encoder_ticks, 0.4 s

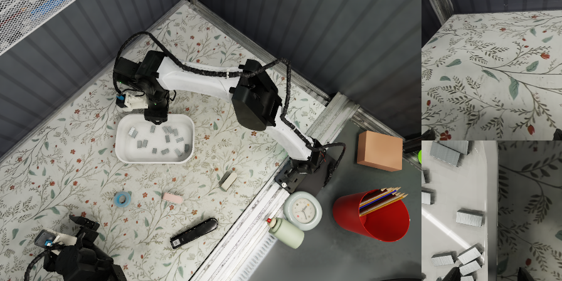R joints 20 135 121 -68 -9 -20, 453 -111 62, 6 19 -98, 64 -76 -11, 42. L joints -5 100 26 49 -21 0, 406 327 62, 88 27 -39, 23 -96 -16, 96. Camera 139 -8 760, 18 -21 -96, -76 -65 0
2277,3588,3421,1276,1947,1825,42,1989,3182,2345,2603,1812,2050,96

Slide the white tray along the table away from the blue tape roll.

2279,3591,3416,1288,1948,1826,0,1989,3182,2345,2603,1812,2050,96
